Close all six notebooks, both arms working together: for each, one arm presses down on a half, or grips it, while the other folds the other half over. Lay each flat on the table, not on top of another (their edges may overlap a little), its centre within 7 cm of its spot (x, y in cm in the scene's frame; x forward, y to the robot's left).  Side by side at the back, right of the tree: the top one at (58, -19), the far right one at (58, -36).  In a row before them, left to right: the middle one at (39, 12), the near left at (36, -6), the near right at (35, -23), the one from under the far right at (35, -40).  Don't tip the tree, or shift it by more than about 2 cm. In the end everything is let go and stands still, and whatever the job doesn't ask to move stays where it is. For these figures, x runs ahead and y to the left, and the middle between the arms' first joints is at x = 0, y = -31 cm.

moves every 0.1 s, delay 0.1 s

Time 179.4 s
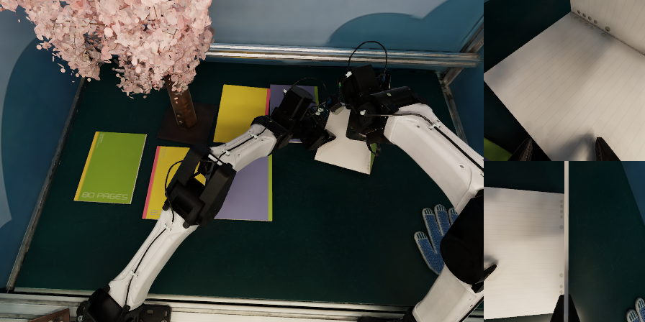C562 R586661362545579541588469463002 L566691381580553528537494407053

R508511470488496495499 L480434516509503492500
R507516462485495495499 L479426520513503489500
R503524468482494497499 L492426516514503489500
R501529470481494497499 L501425513515503488500
R498528477481494498499 L508426512515503488500
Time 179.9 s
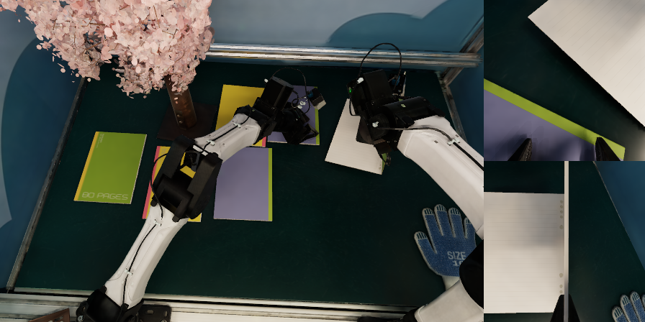C562 R590655357550573546585468459002 L554691384579557525536490407053

R497529478480494499499 L510426511515503488500
R497529478480494499499 L510426511515502488500
R497529478480494499499 L510425512515502488500
R497529479481494499499 L510429512514501489500
R498526474482495499499 L501436515514501489500
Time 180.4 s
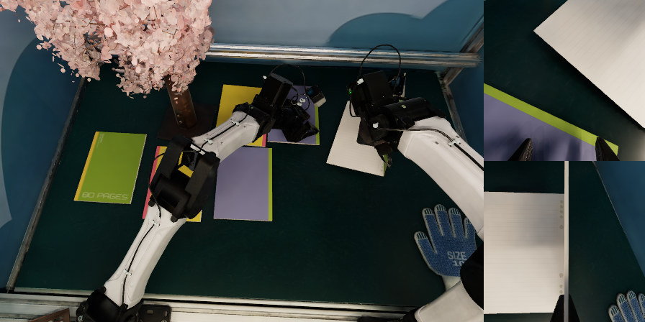C562 R590656356550574544585465462002 L555684384581553525534492406053

R500522464485495498499 L485452519512500491500
R502514456488496497499 L470471522509499494500
R504504451492496496499 L459489522505498496500
R502493452496497497499 L461504518502497499500
R501492452498497496499 L469510513499496500500
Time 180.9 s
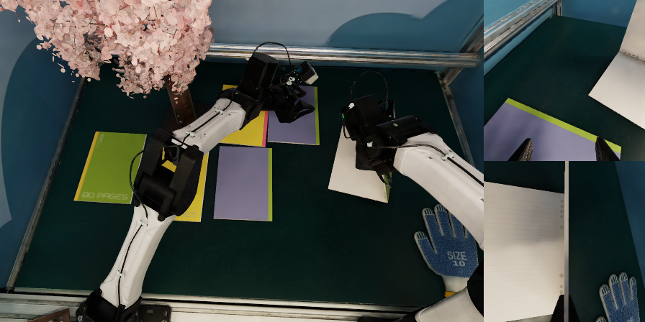C562 R589662341551578537586457473002 L544671392584544531536497407053

R502496454498499494499 L479509508499496501500
R496500455497498493499 L489503504
R489500457497497492499 L498499501
R488498463498498493499 L501497500
R482498472498497494499 L502497500
